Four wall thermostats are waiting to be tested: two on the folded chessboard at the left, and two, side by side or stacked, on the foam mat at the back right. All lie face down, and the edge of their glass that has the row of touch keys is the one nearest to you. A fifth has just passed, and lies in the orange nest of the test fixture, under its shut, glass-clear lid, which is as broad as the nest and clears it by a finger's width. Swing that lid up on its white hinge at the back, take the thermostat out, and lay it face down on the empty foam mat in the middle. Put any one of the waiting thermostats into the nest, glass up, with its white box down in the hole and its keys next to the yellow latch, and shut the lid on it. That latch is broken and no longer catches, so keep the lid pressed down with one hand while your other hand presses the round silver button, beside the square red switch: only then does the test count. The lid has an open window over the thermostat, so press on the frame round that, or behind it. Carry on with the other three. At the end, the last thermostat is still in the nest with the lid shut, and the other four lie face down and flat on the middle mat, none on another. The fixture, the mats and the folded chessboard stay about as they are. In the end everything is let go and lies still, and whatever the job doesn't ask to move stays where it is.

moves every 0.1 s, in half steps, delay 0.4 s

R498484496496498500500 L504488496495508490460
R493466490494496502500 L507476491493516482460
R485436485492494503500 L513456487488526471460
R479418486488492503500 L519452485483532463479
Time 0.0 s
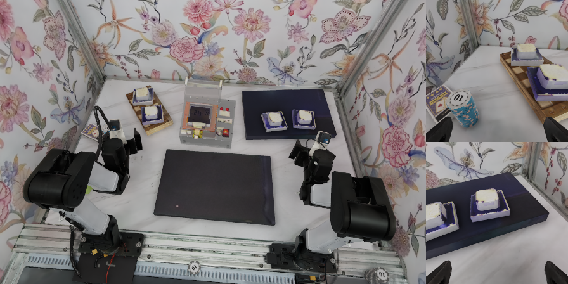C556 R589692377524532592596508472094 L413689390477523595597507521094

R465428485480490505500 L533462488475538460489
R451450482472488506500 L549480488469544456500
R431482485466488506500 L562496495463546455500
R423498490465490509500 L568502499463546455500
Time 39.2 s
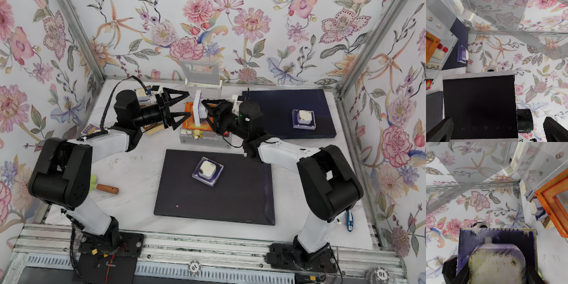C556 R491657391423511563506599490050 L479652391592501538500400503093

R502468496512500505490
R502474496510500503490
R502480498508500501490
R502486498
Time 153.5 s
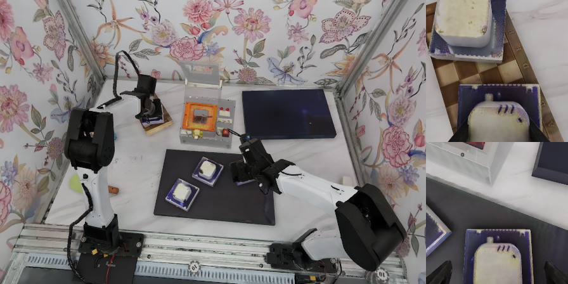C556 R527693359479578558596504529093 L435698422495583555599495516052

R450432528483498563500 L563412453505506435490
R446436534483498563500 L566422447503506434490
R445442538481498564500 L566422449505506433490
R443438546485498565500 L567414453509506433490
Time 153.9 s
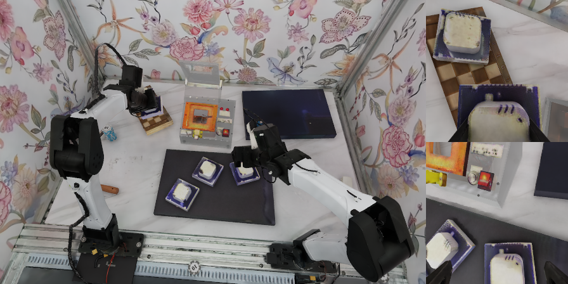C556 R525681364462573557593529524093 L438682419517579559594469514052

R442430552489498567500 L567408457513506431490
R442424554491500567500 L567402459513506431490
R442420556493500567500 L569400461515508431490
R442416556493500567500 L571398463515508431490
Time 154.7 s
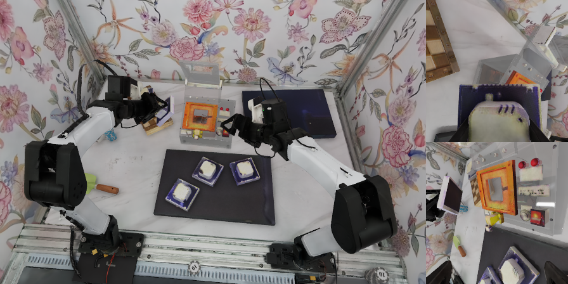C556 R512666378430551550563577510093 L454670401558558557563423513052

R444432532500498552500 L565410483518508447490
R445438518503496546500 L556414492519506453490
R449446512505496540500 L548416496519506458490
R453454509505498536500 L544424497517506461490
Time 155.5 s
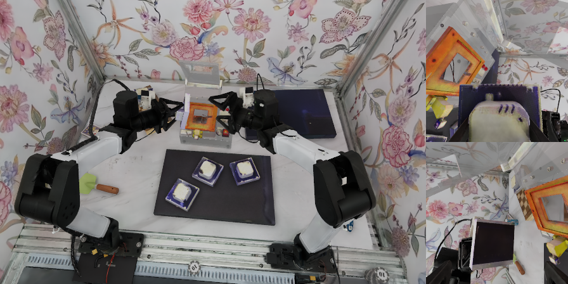C556 R496655389416518550520598498093 L473659391580522556521403508052

R478480506505500520500 L521466507510502477490
R476484504505500520500 L522468504510502475490
R478488504503500520500 L520466505510502475490
R486490503503502516500 L515462507511502479490
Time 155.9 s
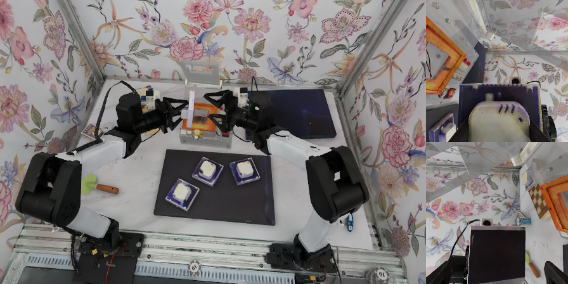C556 R493653390414511551511599497093 L477656390582513555512401506052

R492492501505502512500 L509460507511500485490
R496494498505500508500 L504462506511500489490
R496500498504500506500 L502466506509500491490
R496504496 L504470504509500491490
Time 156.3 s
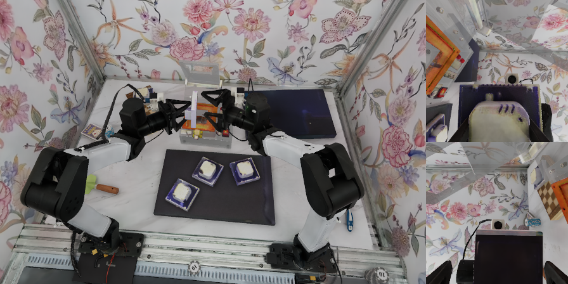C556 R491652391414506551505600496093 L480657390584508554505400507052

R496506496 L504472504510500493490
R496508498 L502476504508500493490
R498504498 L502484504506500496490
L500490504
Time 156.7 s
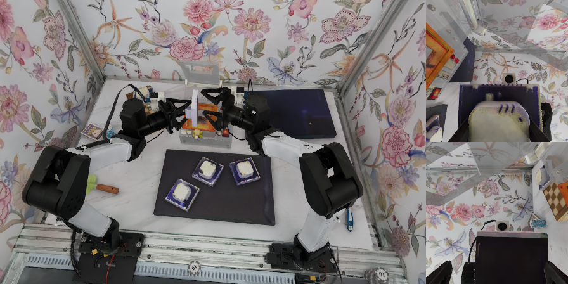C556 R490651391414503552502600497093 L480655390584505554503400506052

L500492504
L500494502
L500496502
L500496502
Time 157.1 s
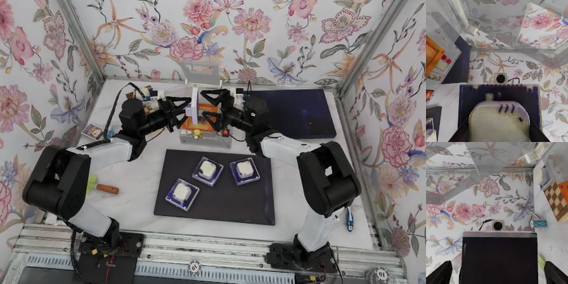C556 R490652391414502551501600498093 L480653391584501554500400503052

L500496502
L500494502
L500496502
hold
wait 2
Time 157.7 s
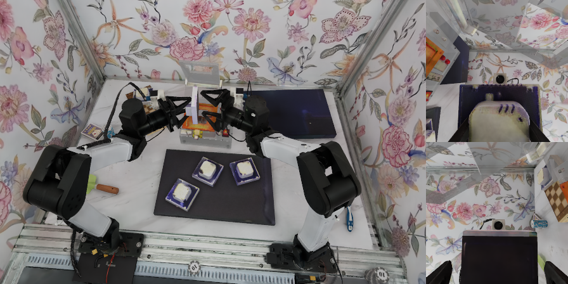C556 R490651391414502551501600499093 L481653391584501554500400502052

hold
R496500496 L504502498
R491500493500496498500 L508502495500502502490
R489500493 L510502493
R491500493 L512502493500504502490
R492500495 L510502493
R494500494 L506502496
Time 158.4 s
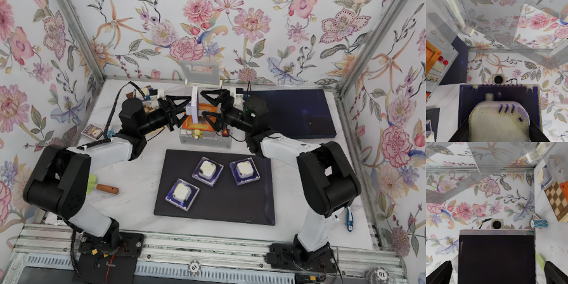C556 R489652390414502551501600499093 L481652391584501555500400502051

R496500498 L504504496
L502504498
L502504498
L502504498
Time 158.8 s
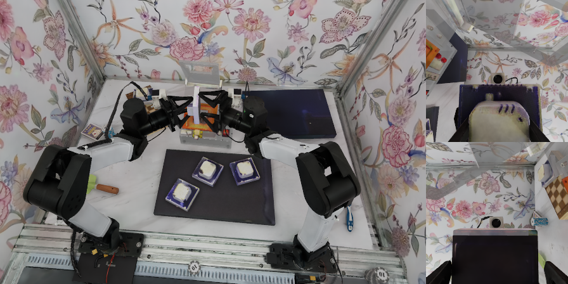C556 R488652389413502550501600498093 L482652390585500553500400502051

L502504498
L502504498
R500498500502498500500 L504504498
R498496498 L504502496500502500490
R496494496 L504500496
R496496496 L502500498
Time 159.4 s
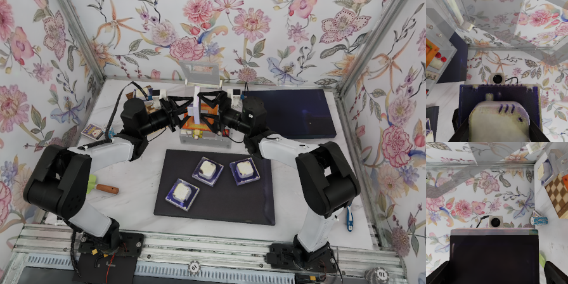C556 R488652389413503550502600498093 L482652390585501553500400502051

R496496496
R496496496
R498496498
R498496498
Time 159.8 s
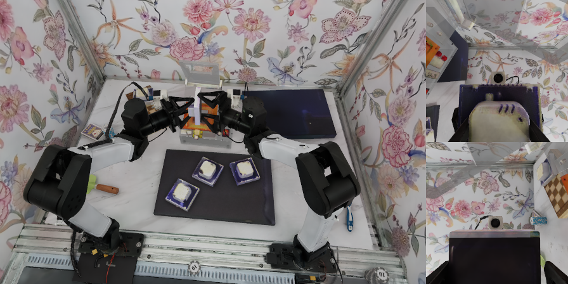C556 R487652389413503549502600498093 L483652389585501553500400502051

R498496498
R498494498
R498496498
R500496498
R500496500
R500496500
R500496500
R500496500
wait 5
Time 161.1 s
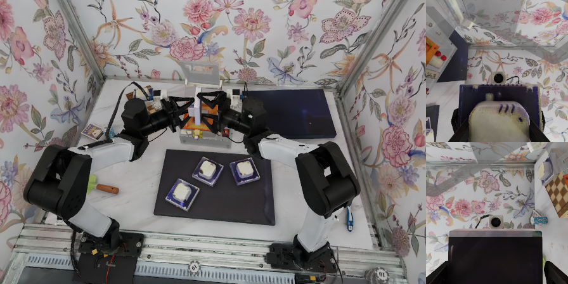C556 R487652389413502549502600499093 L483652389585501553500400501051

R500500500500500500477
R500500500500500500477
R500502500498500500484
R500502500498500500484
R500502500498500500484
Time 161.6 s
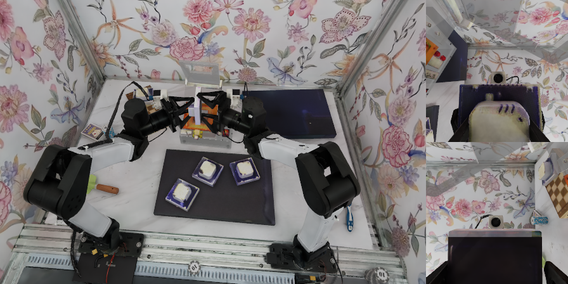C556 R487651389413502549502600499087 L483652389585501553500400501051

L500502500498500500523
L500502500498500500523
L500502500498500500518
L500508500
R500496500 L500510500
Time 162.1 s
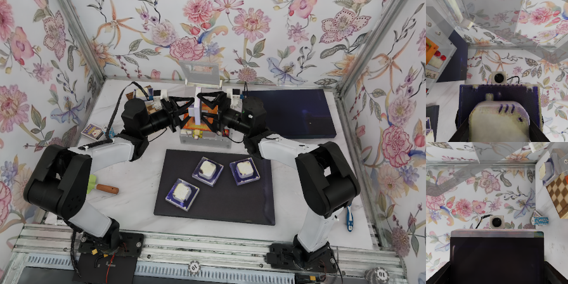C556 R487652389413502549502600499087 L483652389585500553500400501056

R500496500 L500510500
R511494509502502502490 L485510509496496502500
R521494516502506502490 L469510520496492502500
R519500519503508490490 L443508518496492502500
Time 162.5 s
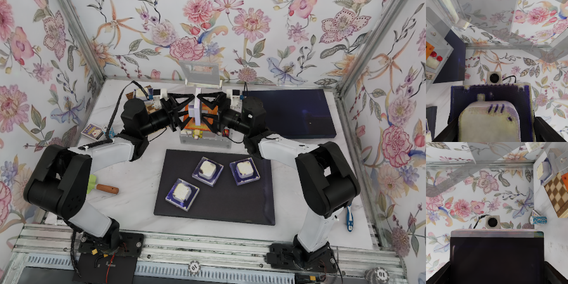C556 R487652389413503549502600498087 L483651389585499553499400500073

R511504515505510480490 L419506518496494502500
R509506515506510473490 L416506508
R503502520509514465490 L442496508494506500500
R502498522515516457490 L471488510490512499500
R500498522516516449490 L485478519488516497500
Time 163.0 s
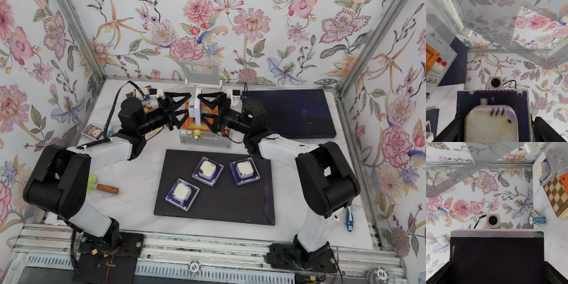C556 R488655389413507550506600497087 L476652393582500557499400501073

R497504516518516445490 L486472531486514495500
R499510516516516443490 L483484537480514495500
R505518518516518441490 L481494538476512496500
R508522522514518439490 L481494538476512496500
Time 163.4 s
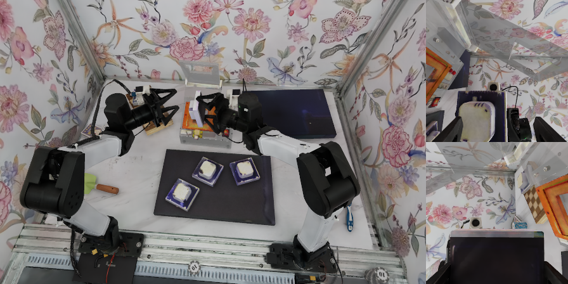C556 R487658392419521555524597498087 L468649396583501555498400503073

R508528525511520437490 L481492536476512496500
R510538527509520435490 L483490535476514496480
R512546525509520435490 L481490536475514494480
R518548525509520435490 L481492536475514494490
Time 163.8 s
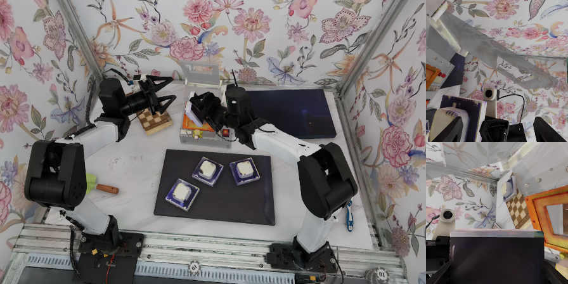C556 R485660393430537561548588502087 L465644403586502551496401509073

R520542525509520435490 L481494536473512494500
R520536527509520435490 L485492537474512496500
R522530526511520437490 L487490537476512496500
R524530524511520437490 L491490537475512494500
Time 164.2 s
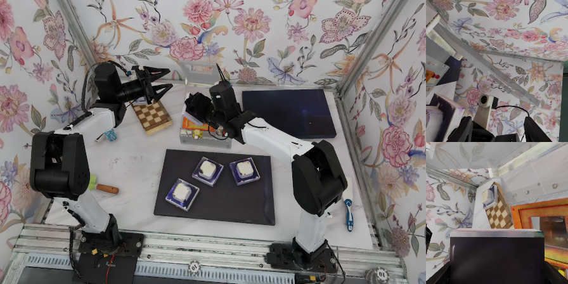C556 R483665396447552567571570502087 L463640410588503547494402517054

R528528522510520439490 L495496534475512494500
R527522518508518449490 L496504524478508496500
R529516516507516455490 L503506516478508498500
R529510516507516459490 L509508509480506497500
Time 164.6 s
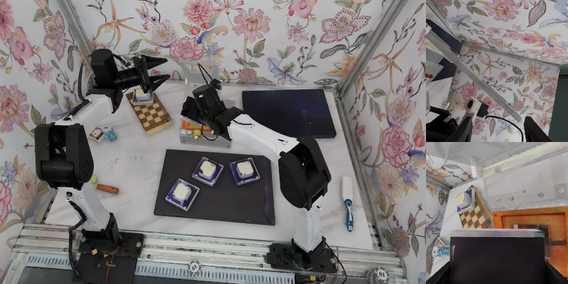C556 R483670399467560572587548500087 L461635416591504542493403524054

R525506516507514463490 L513506511484506497500
R523506512507512465490 L515510509484506497500
R523506508504512472490 L513512507486506497500
R523506508506512469490 L516512503488506497500
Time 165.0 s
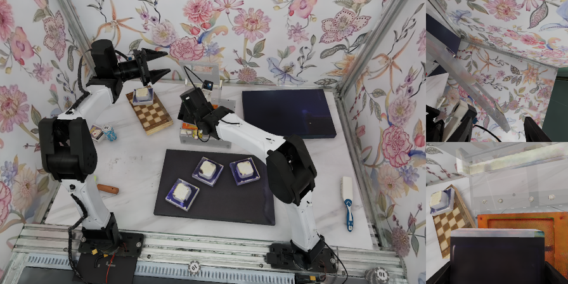C556 R483674401483563575595530497087 L462633420592505539492405531054

R523504510505514466490 L518510501488506497500
R521504509507514461490 L518510501490506499500
R521502507506512469490 L514508501492504499500
R524500502504510476490 L506510502492504499500
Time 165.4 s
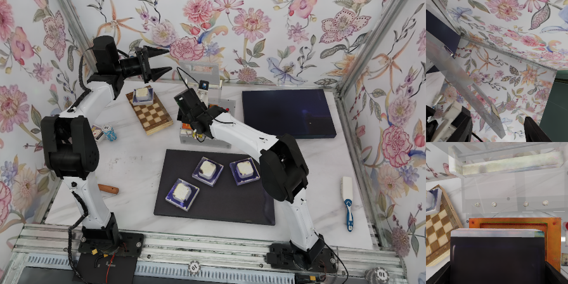C556 R484675403492563577598519494087 L463633421592506538491407535054

R526496502503508482490 L502510504492502499500
R524494504503508486490 L500510504494502500500
R520494505503508488490 L500510504
R518494505503506490490 L500510504
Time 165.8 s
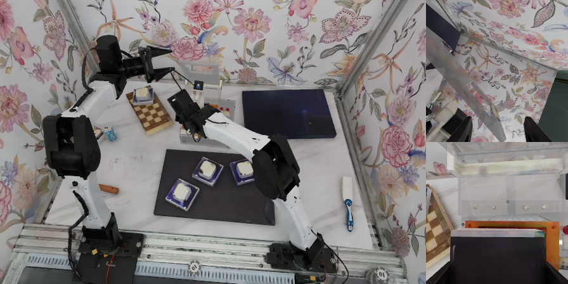C556 R484677403500562578599509492087 L465633421593506536491408537054

R516494503501506492490 L500512502
R512498501502504494490 L500510500
R508500501
R504502502
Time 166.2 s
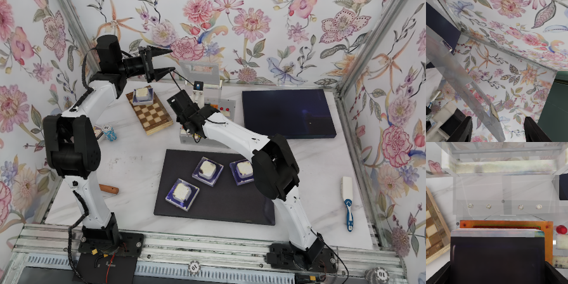C556 R485676404504561579599506491087 L465633421593506536491408539054

hold
hold
hold
hold
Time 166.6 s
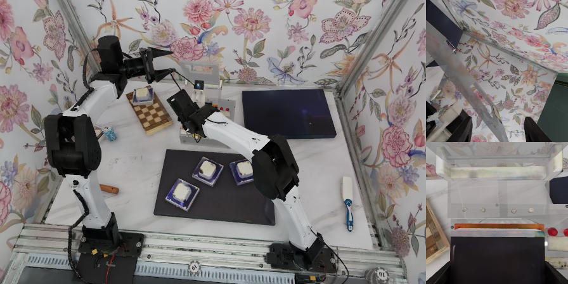C556 R486675404507561579599503489087 L466634421593507535491409541054

hold
R500518500496500498490
R498532500494498494490
R498532500494498494490
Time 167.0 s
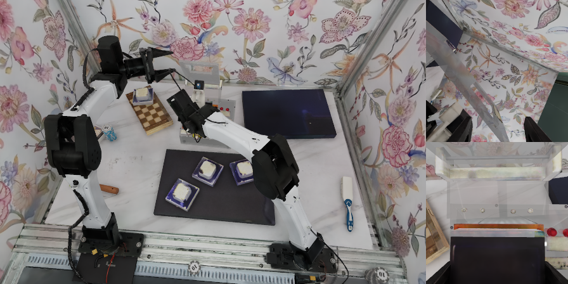C556 R486675404507560579599503489087 L466634421593507535492409540054

R498526498496498496490
R498512498
R498514496496498498490
R500516498
R500522502
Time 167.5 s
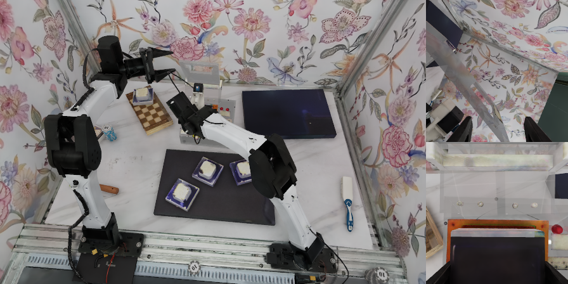C556 R486679404509562578599500489087 L466634421593507535492409540054

R498524506496500498490
R496526506
R497528508
R499526508494500500490
R498516506
R498506504496500502490
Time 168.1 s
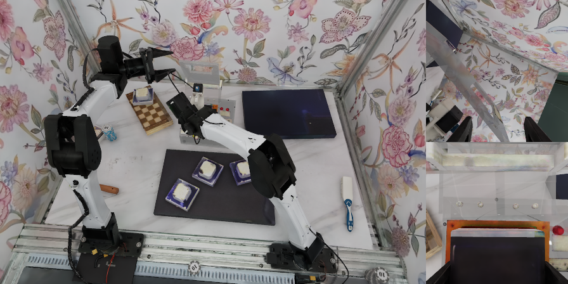C556 R486680405509561578599499489087 L466634421593507535492409540054

hold
hold
hold
hold
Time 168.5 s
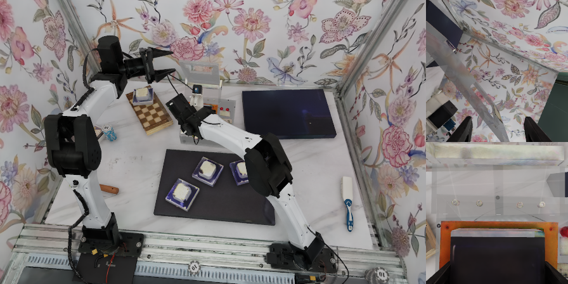C556 R486683406510562578599498488087 L466634421593507535492409540054

hold
R498500500498498504514
R498500500498498504508
R498500500500500502507
hold
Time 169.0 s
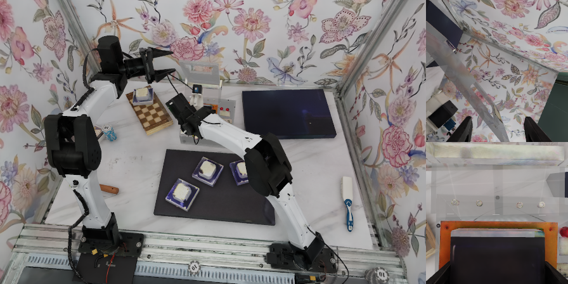C556 R486683406510562578599498488087 L466634421593507535492409540054

hold
hold
R498480498502500504500
R498460498505500508500
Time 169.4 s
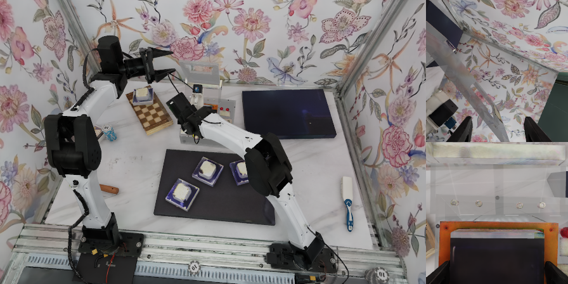C556 R486682406510562577599499488093 L466634421593507535492409540054

R498440498509500509500
R500424498511500511500
R520426474507498512500 L516500499
R541432451501496512500 L532500498
R552450438497496510500 L542500495
R562474445495496508500 L544500495
R569500457493496509500 L540502497
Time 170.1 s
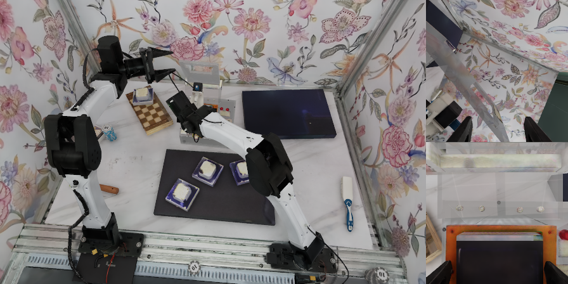C556 R486678406508561579599502489093 L466634421593507535492409540054

R573520461488496507500 L532504500
R576522466488494507500 L520510493500496500488
R572516469490492507500 L509516485504496502488
R568514469492490507500 L498516478508496503493
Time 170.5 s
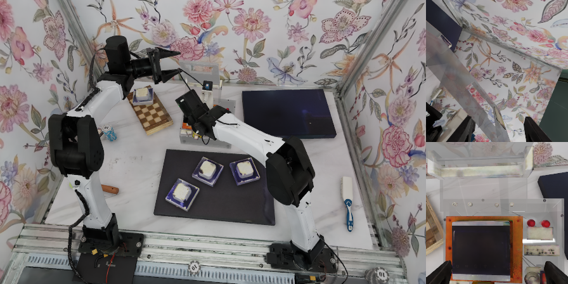C556 R495673397504564577599506490093 L473634419594507533493408538054

R568516469492488507500 L493512462519498507500
R568518469492488507500 L490508449531498508500
R566520469492488505500 L490512443535500509500
R539510479496488504500 L492524442541502511500
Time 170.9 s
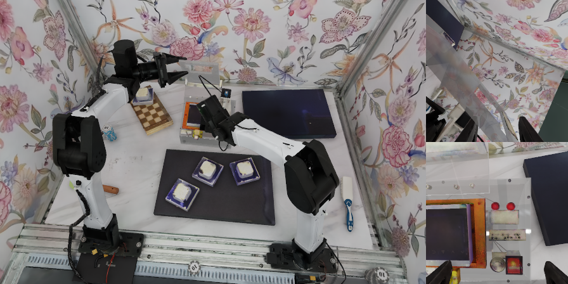C556 R509678392502569572599509489093 L476639418594508533494409540043

R513502487500490502500 L492534444547502513500
R493498492502490500500 L493528456541502511500
R493500490500492498460 L493534462543502511492
R497502490500492498460 L494538466549502512492
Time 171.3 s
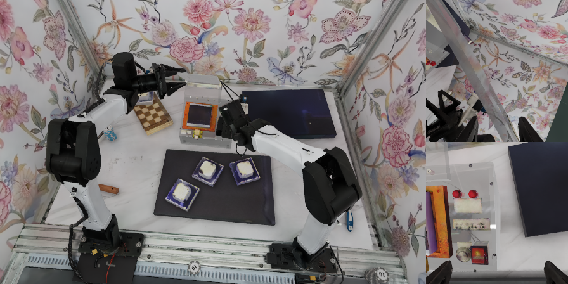C556 R522681388499573569599511489093 L475645410594509534498405531043

R499502490500494498460 L494534468543502511495
R499500492500496498460 L492542475543502511493
R500496494500498498460 L493544480549502510494
R500496498500498500474 L495542486543502511500
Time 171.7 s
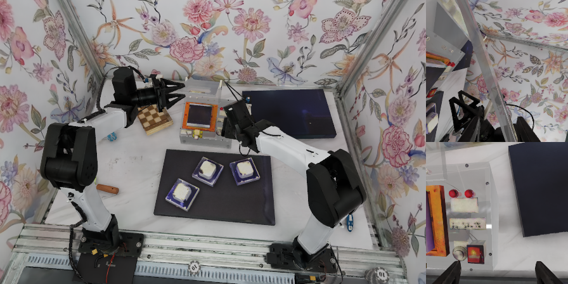C556 R521681388497572569599513491054 L474654404594509534504401516035

R502498498500500500492 L494560494541502511493
L492574505541502513493
L492564503533502512500
R502504500 L491564509533502512500
